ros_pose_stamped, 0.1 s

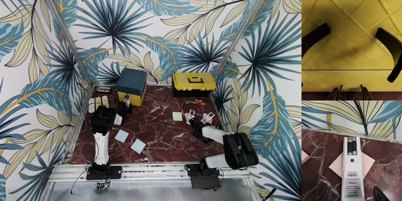R 206 -413 62, 14 -81 -57, -98 -19 2, 56. L 497 189 33, 88 -22 -42, -24 -97 0, 31. Camera -113 76 901, 60 -6 -80, -3 -100 5
right_pose: {position: {x: 0.2056, y: -0.4129, z: 0.0617}, orientation: {x: 0.685, y: -0.560, z: 0.352, w: 0.304}}
right_gripper: {position: 0.0560}
left_pose: {position: {x: 0.4972, y: 0.1892, z: 0.0330}, orientation: {x: 0.836, y: -0.103, z: 0.534, w: 0.066}}
left_gripper: {position: 0.0306}

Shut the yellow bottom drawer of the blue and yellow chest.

right_pose: {position: {x: 0.2057, y: -0.4129, z: 0.0617}, orientation: {x: 0.685, y: -0.560, z: 0.352, w: 0.304}}
right_gripper: {position: 0.0565}
left_pose: {position: {x: 0.4922, y: 0.1908, z: -0.0039}, orientation: {x: 0.868, y: -0.103, z: 0.482, w: 0.058}}
left_gripper: {position: 0.0000}
